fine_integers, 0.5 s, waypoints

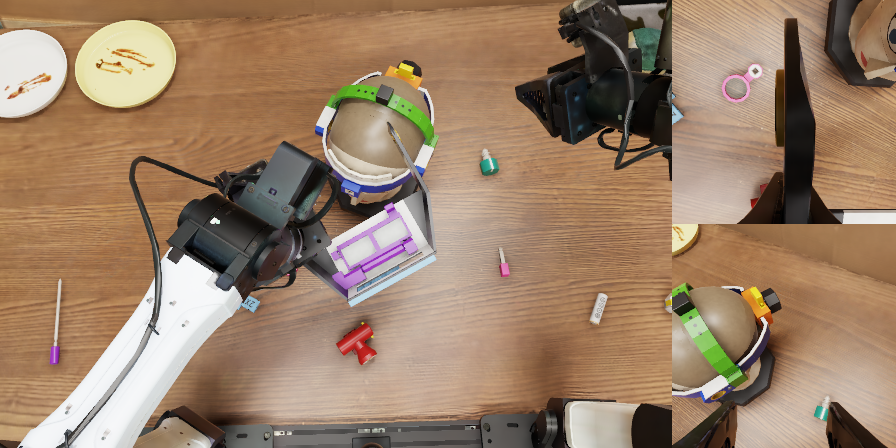R 391 -196 324, 61 44 -66, 50 -86 -11, 43. L 253 98 202, 30 -11 -95, 41 -88 23, 5. Camera 36 34 888, 33 1 -94, -3 -100 -3
39051,-19649,32388,-25392,-6170,-10974,4329,25346,9750,20181,28565,6744,4075,537

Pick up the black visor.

34907,-26644,28643,-26051,-5953,-11766,4398,23316,4066,14333,30111,3788,3692,0
